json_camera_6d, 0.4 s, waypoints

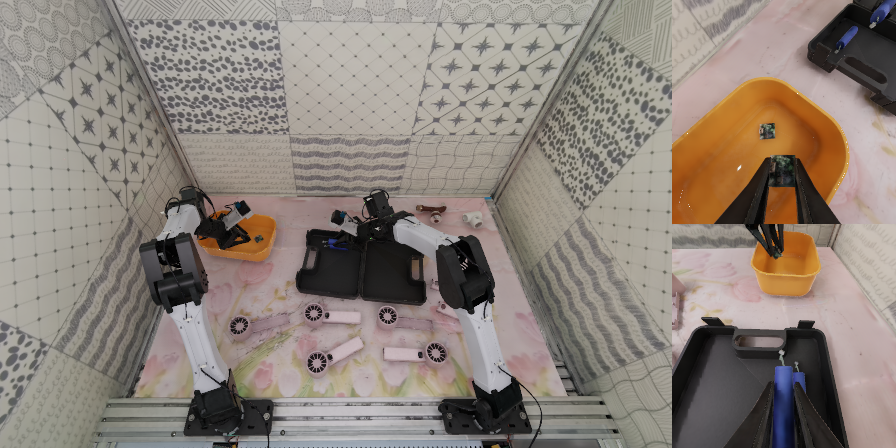R 6 55 994, -79 28 55, 13 -79 60, 18. L -296 40 1004, 57 23 79, 51 65 -56, 26. Camera 886, 1 -64 -77
{"right": {"position": [0.006, 0.055, 0.994], "rotation": [-0.601, -0.543, -0.586, 0.131, -0.791, 0.598], "gripper": 0.018}, "left": {"position": [-0.296, 0.040, 1.004], "rotation": [0.638, -0.727, -0.253, 0.515, 0.648, -0.562], "gripper": 0.026}}

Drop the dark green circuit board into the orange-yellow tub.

{"right": {"position": [0.008, 0.083, 1.025], "rotation": [-0.629, -0.553, -0.547, 0.133, -0.769, 0.625], "gripper": 0.005}, "left": {"position": [-0.290, 0.035, 1.014], "rotation": [0.613, -0.730, -0.301, 0.507, 0.656, -0.559], "gripper": 0.012}}
